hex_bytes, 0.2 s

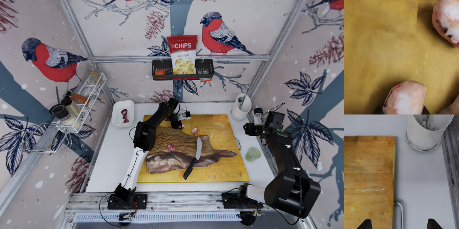R 452 679 473, 0 72 70, 100 0 0, 53. L 53 832 591, 49 87 1, 18 -9 -98, 33. Camera 876, -1 76 65, 100 1 0

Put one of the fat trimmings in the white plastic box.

8008008008008008005EF7968108517D27B77D5AE7
